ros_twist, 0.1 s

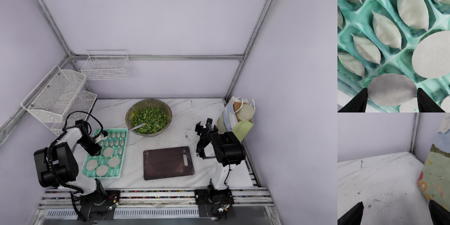R 412 -328 83, 92 -33 -19, -33 -94 3, 93. L 251 395 43, 3 1 -100, -62 -78 -2, 65. Camera -131 -60 876, 64 -1 -77, -1 -100 0

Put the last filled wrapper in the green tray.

right_twist: {linear: {x: 0.000, y: 0.000, z: 0.000}, angular: {x: 0.00, y: 0.00, z: 0.00}}
right_gripper: {position: 0.093}
left_twist: {linear: {x: -0.004, y: -0.002, z: 0.000}, angular: {x: 0.00, y: 0.00, z: 0.00}}
left_gripper: {position: 0.063}
